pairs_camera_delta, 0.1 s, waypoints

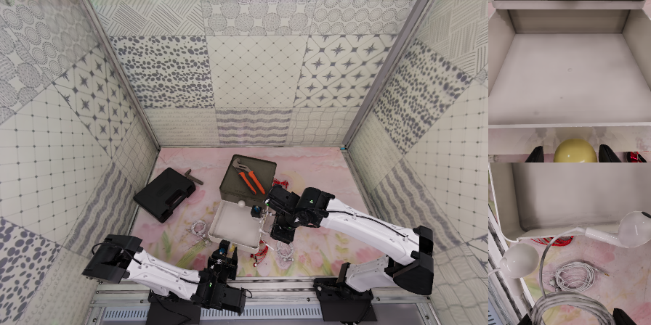R 115 237 688, -21 54 82, 33 -75 58, 55. L -53 323 730, 26 -42 87, 96 20 -18, 41. Camera 878, 0 -64 -77

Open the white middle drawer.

R: position x=+0 y=+0 z=+0 rotation rx=+0.4 ry=+0.1 rz=+0.0 grip=-19 | L: position x=-2 y=+4 z=-5 rotation rx=-0.3 ry=+0.2 rz=+1.1 grip=+12
